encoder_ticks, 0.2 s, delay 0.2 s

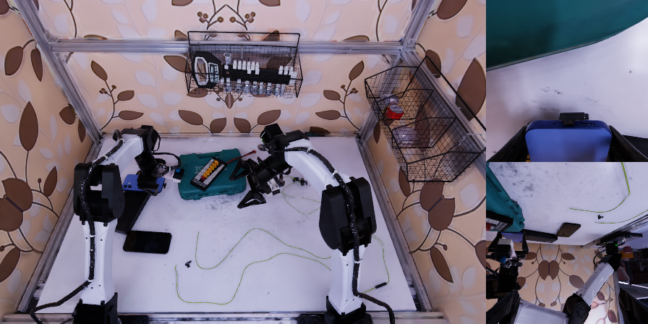R joints 21 115 100 -68 -50 100, 332 -37 188, -21 75 -63, -97 -26 1, 92. L joints -4 137 116 -68 4 91, 465 260 37, 1 -5 -100, -100 10 -1, 71. Camera -145 -45 895, 64 -1 -77, -1 -100 1
2287,3359,3183,1279,1476,3187,92,1999,3608,3365,1269,2092,3086,71

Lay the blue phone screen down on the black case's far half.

2284,3376,3261,1192,1497,3044,93,2002,3607,3335,1272,2099,3084,50
